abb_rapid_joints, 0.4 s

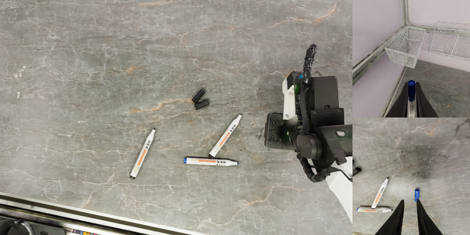R joints 17 101 69 -47 -1 9, 341 -198 70, 18 8 -98, 12 -99 -6, 24. L joints 18 78 96 -43 -1 0, 384 430 415, 85 29 -43, 31 -95 -1, 14. Camera 233 9 748, 13 2 -99, 20 -98 1
T_ROB_R: MoveAbsJ [16.5,101.0,68.6,-46.7,-1.1,9.3], vmax, fine, tool0;
T_ROB_R: g_MoveTo 24.2;
T_ROB_L: MoveAbsJ [17.7,78.3,96.2,-42.8,-0.8,-0.2], vmax, fine, tool0;
T_ROB_L: g_MoveTo 13.5;

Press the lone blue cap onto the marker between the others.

T_ROB_R: MoveAbsJ [16.1,101.8,68.8,-48.6,0.4,10.7], vmax, fine, tool0;
T_ROB_L: MoveAbsJ [17.7,78.5,98.5,-41.1,-0.4,-0.1], vmax, fine, tool0;
T_ROB_L: g_MoveTo 0.0;
